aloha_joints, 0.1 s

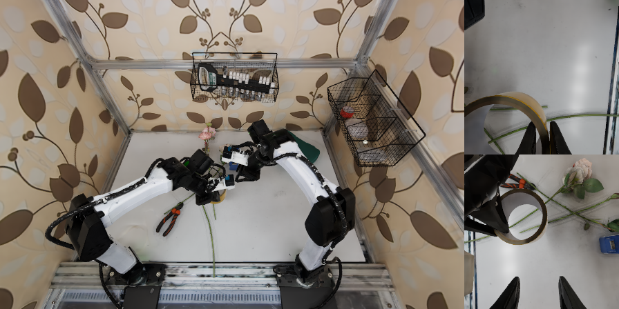R joints 25 98 95 -70 -30 -50, 294 -70 230, 1 56 -83, 99 -14 -8, 37. L joints -44 92 77 -54 17 34, 231 12 175, 6 -47 -88, -99 -13 0, 12. Camera -139 -61 899, 62 2 -78, 1 -100 -2
[-0.769, 1.598, 1.344, -0.935, 0.294, 0.602, 0.13, 0.444, 1.709, 1.653, -1.214, -0.526, -0.868, 0.40]

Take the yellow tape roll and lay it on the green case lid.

[-0.776, 1.604, 1.369, -0.932, 0.339, 0.632, 0.00, 0.444, 1.709, 1.653, -1.214, -0.526, -0.868, 0.41]
